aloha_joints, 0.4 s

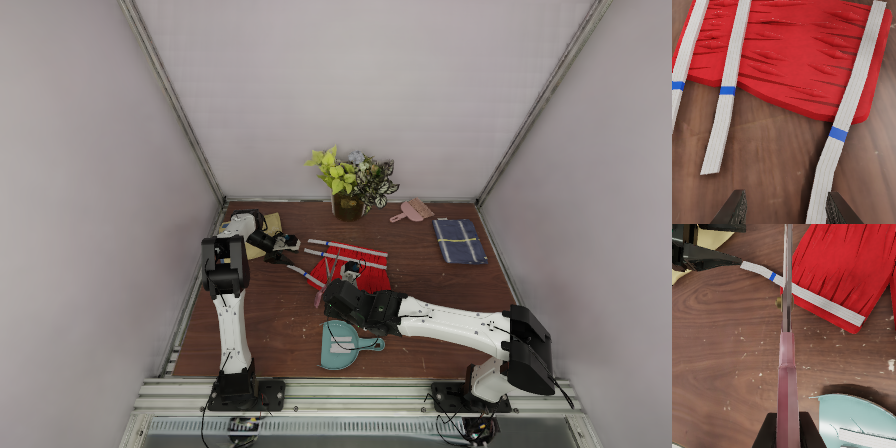R joints 67 95 72 -30 18 69, 216 73 161, 51 40 -76, 0 -88 -47, 9. L joints 5 136 106 -72 45 112, 425 223 52, -8 -73 -68, -98 18 -8, 43. Camera -98 64 895, 63 0 -78, 0 -100 0
[0.079, 2.372, 1.848, -1.254, 0.794, 1.963, 0.46, 1.165, 1.655, 1.254, -0.522, 0.320, 1.202, 0.09]

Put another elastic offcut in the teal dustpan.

[0.087, 2.402, 1.835, -1.299, 0.782, 1.974, 0.46, 1.165, 1.655, 1.254, -0.522, 0.320, 1.204, 0.00]
